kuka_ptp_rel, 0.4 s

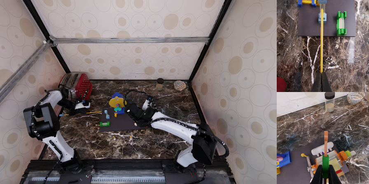R joints 54 85 66 -47 47 66, 289 -112 196, 74 -20 -64, -33 -94 -10, 9. L joints 17 108 80 -70 28 106, 324 326 109, 4 -50 -86, -100 -7 0, 3. Camera -127 -56 885, 64 -1 -77, -1 -100 0

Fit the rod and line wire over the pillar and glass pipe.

R: PTP_REL {A1 7.10, A2 14.56, A3 -5.29, A4 30.52, A5 3.80, A6 -14.15}
R: GRIP(0.0)
L: GRIP(0.0)
